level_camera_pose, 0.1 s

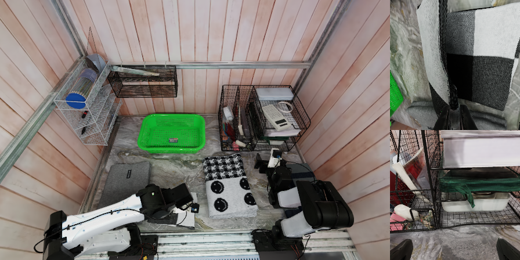R 368 783 467, 9 19 98, 100 0 -9, 88. L -98 756 233, 4 93 38, -15 38 -91, 9. Camera 885, 0 77 63, 100 0 0
R592696367509519598600500491088 L475689308504593538485538409009

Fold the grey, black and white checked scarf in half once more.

L473693301503588547493547412000
